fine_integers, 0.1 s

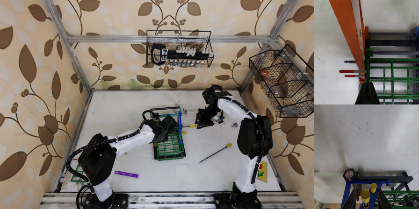R 369 -168 101, -3 32 -95, -100 -9 0, 30. L 294 67 109, 44 4 -90, 10 -100 0, 3. Camera -130 63 898, 63 0 -77, 0 -100 0
36916,-16772,10084,-21380,19572,3606,2963,29447,6741,10929,-30386,-1460,-7066,335

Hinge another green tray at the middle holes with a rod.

37109,-17205,10272,-21404,19471,3818,2997,29368,6757,10930,-30371,-1482,-7045,0
